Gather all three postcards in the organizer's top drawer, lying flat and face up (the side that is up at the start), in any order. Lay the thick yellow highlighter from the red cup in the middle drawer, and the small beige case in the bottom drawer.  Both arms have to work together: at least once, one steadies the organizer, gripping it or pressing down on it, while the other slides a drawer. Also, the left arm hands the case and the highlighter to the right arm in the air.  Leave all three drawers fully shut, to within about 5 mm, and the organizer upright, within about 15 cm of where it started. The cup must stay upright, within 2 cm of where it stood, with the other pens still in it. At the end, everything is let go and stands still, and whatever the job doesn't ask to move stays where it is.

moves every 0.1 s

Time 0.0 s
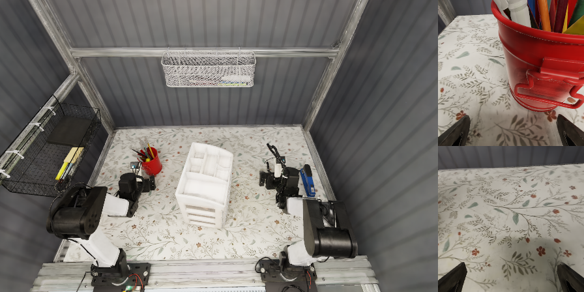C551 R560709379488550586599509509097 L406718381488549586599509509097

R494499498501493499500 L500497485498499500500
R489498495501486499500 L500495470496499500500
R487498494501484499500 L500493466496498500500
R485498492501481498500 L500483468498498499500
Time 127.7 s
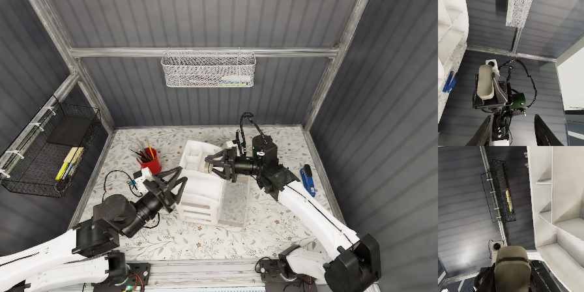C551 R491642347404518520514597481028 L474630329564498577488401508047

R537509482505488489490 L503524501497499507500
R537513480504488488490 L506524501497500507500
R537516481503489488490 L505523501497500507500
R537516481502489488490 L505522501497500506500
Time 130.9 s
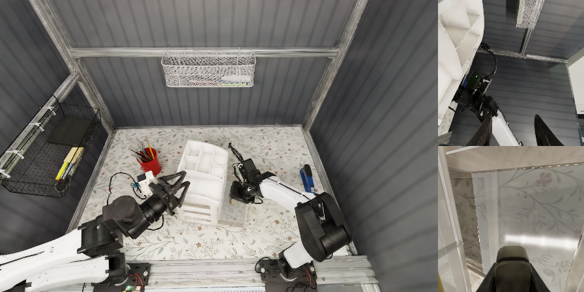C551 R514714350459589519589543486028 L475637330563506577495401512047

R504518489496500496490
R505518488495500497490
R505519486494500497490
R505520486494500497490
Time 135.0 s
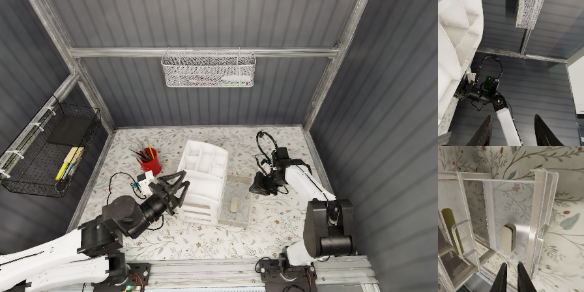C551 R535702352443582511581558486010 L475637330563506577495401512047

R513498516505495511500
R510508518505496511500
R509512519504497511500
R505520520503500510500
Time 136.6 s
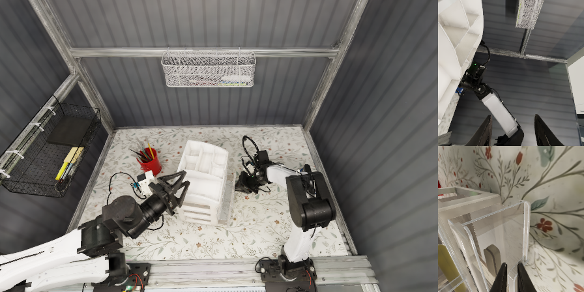C551 R516717362434574508573567483010 L475637330563506577495401512047

R464494514503501502500
R466492515504500502500
R469490516505500502500
R479489514505500503500
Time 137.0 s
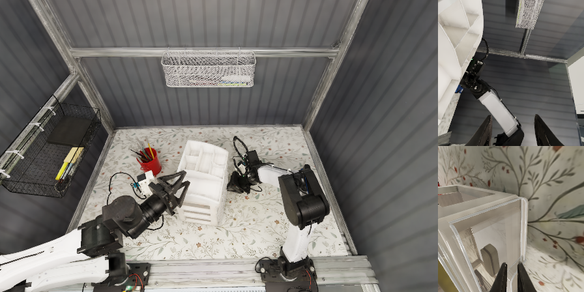C551 R507718362434575507573566484010 L475637330563506577495401512047

R487489511505499503500
R503484503505497507536
R516479496506494510536
R514478495507493511519
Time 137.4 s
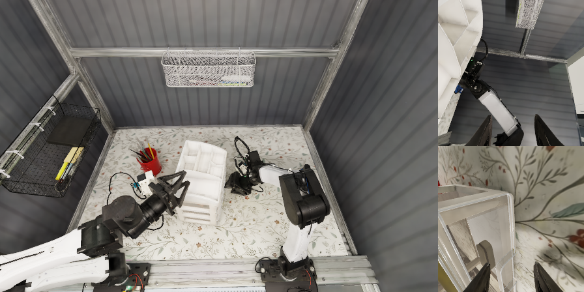C551 R509718362433574507572567484045 L475637330563506577495401512047

R513468487508493514500
R511462481509494517500
R511460477508494518500
R509464482507495516500
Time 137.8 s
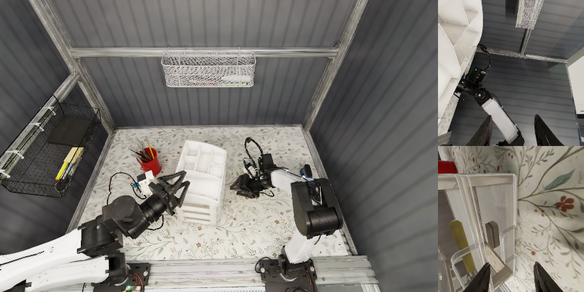C551 R516712357425565508564576488045 L475637330563506577495401512047

R508470488506496514500
R508476488505497511500
R508478489504498509500
R507479491505499508500
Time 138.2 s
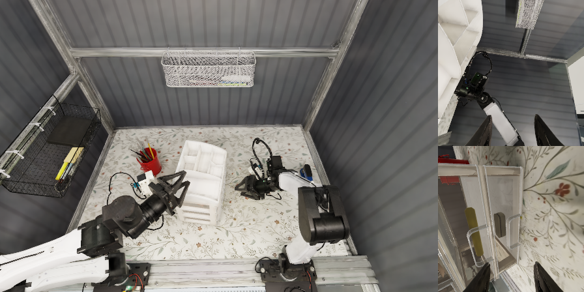C551 R520706353419558510557582490045 L475637330563506577495401512047

R505480494505499507500
R504482494504499507500
R504483495504499506500
R504484495504499506500
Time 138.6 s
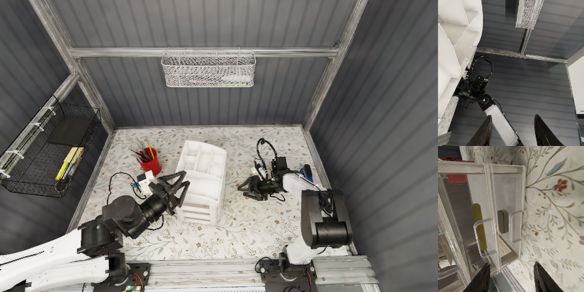C551 R523704352417555511554583490045 L475637330563506577495401512047

R504484495504499506500
R502485496504499505500
R499486497504499505500
R498487498504499504500
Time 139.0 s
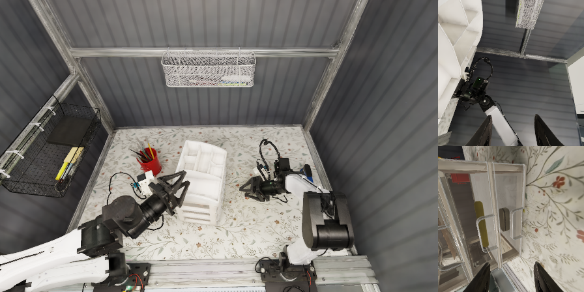C551 R524703351416554512553584490045 L475636330563506577495401512047

R498488499504499504500
R498488500504499504500
R498488500504499504500
R498490500503499503500
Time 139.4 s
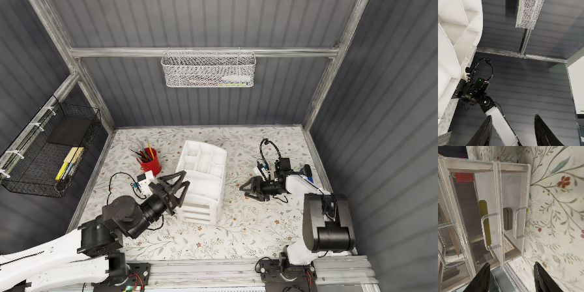C551 R524701351415552513551586492045 L475636330563506577495401512047

R498494500
R499497500
hold
hold
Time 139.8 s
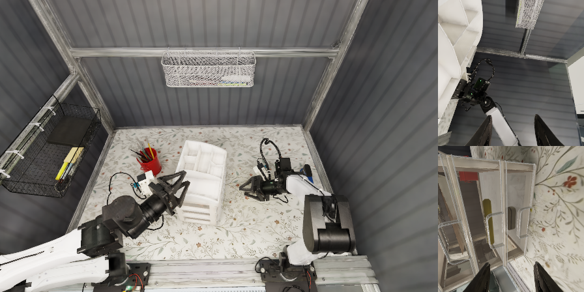C551 R524700350414550513550587493045 L475636330563506577495401512047

hold
hold
hold
hold
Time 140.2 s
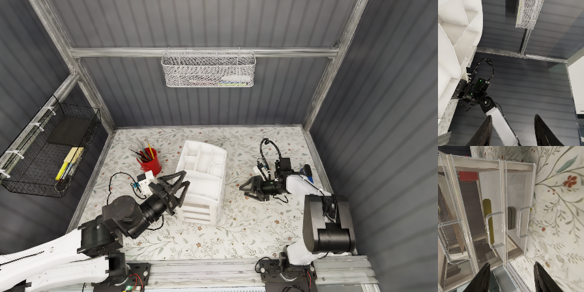C551 R524700350414550512550587493045 L475636330563506577495401512047

hold
hold
hold
hold
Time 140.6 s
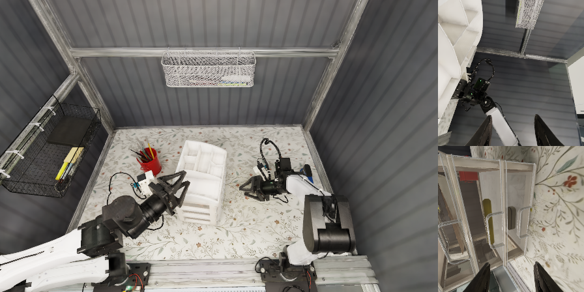C551 R524700350414550513550587493045 L475636330563506577495401512047

hold
hold
hold
hold
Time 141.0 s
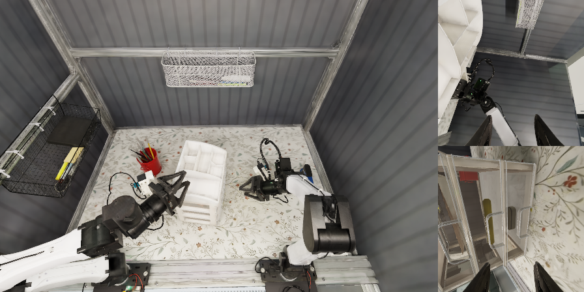C551 R524700350414550513550587493045 L475636330563506577495401512047

done
